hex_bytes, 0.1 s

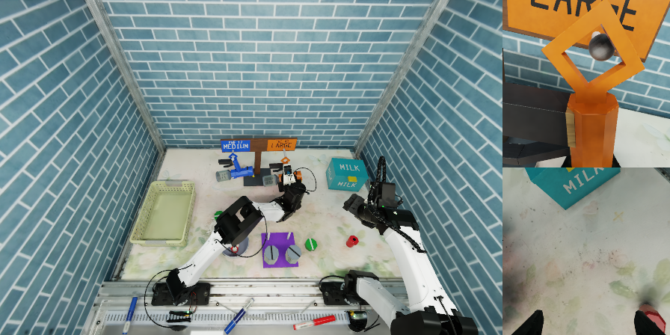R 401 701 385, 8 82 57, 80 29 -53, 72. L 173 751 606, -4 5 100, 97 -22 5, 23. Camera 883, 1 77 64, 100 -1 0

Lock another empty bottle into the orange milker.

8008008008008008003C27FC80680880F7F8814FFF
